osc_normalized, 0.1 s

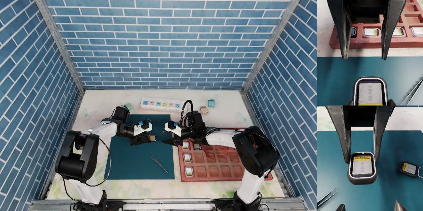R 313 15 100, 6 92 -40, 100 -4 4, 52. L 305 96 105, 0 -86 -51, -100 -1 0, 36. Camera -121 65 881, 64 -2 -77, -1 -100 2

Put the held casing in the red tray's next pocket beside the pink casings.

[0.000, 0.000, 0.000, 0.000, 0.000, 0.000, -0.14, 0.000, 0.000, 0.000, 0.000, 0.000, 0.000, 0.37]
